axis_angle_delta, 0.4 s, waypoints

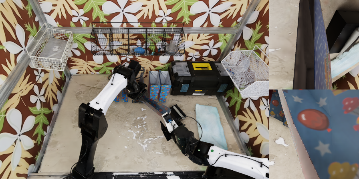R 258 -105 155, 89 30 -35, 40 -87 29, 52. L 365 1 200, -7 -56 -83, 70 -62 36, 22. Camera -107 68 878, 62 -1 -78, -1 -100 0

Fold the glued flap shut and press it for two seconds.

right position: 0.0 0.2 0.1; rotation: 0.67 -0.04 0.74 1.0; gripper: 5.2
left position: -0.2 -0.2 -0.2; rotation: 0.03 0.91 -0.42 1.1; gripper: 1.9
